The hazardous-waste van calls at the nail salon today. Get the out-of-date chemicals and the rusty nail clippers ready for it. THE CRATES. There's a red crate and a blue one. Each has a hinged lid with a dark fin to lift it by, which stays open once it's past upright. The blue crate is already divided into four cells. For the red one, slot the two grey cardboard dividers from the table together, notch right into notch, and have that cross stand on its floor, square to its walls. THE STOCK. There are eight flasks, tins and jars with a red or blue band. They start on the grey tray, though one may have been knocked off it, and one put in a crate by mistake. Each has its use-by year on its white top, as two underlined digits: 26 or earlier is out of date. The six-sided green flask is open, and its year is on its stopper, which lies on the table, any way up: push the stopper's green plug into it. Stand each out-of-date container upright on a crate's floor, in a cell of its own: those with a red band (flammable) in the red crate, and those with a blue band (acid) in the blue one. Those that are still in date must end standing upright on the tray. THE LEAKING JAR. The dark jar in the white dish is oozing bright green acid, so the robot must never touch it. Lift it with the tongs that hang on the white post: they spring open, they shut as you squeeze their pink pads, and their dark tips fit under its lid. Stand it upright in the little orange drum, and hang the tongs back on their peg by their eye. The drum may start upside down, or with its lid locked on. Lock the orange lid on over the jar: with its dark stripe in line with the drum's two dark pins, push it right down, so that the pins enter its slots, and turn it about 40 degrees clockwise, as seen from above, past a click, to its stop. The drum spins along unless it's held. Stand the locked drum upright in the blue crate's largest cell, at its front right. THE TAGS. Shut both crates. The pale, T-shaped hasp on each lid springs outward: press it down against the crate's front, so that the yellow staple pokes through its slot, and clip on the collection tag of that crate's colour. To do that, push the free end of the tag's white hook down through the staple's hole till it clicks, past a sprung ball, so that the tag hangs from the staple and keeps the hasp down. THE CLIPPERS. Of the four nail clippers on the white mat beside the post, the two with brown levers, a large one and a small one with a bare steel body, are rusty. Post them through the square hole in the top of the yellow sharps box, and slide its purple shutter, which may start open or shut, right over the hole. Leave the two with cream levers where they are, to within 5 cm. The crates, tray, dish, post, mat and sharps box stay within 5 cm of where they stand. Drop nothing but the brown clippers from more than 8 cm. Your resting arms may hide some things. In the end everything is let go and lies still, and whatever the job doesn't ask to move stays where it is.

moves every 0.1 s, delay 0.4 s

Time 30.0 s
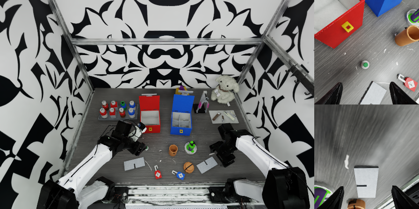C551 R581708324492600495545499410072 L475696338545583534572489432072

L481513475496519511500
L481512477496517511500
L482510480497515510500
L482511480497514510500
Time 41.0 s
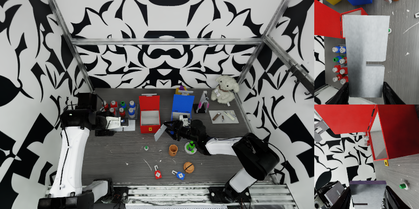C551 R507683362412520544514598483049 L449654344533585542504543410049

R494462500511497509500 L520459530520507493500
R494464500510497509500 L519459530520507493500
R495468500509497507500 L517461529520507493500
R497476499506498505500 L516462530521507493500
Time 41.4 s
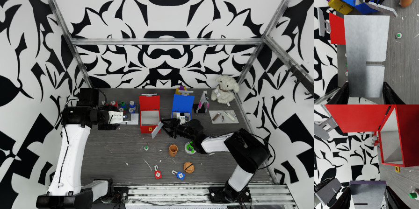C551 R504681364411512544508599490049 L453648350537579549501552415049

R499486498504499503500 L514463530521507493500
R501493498 L513465530522508493500
R501496499 L512470530521508494500
L510474531521508494500
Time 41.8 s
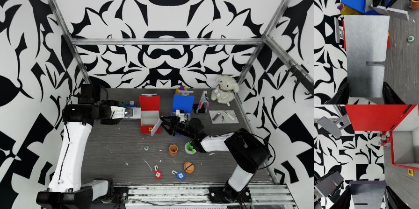C551 R502674365410504543502600496049 L456643357541573555499561421049

L509474531521508495500
R501502500 L507473531522508495500
R501503500 L506472531522508495500
R500503500 L506473529522508495500
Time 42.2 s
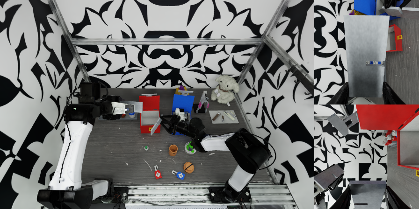C551 R502671365409500542500600499049 L458640363545564562498570429049

R500503500 L508474526522508496500
R501503500 L510475523523508496500
R501503500 L513476519523508496500
R500503500 L514475515524508496500
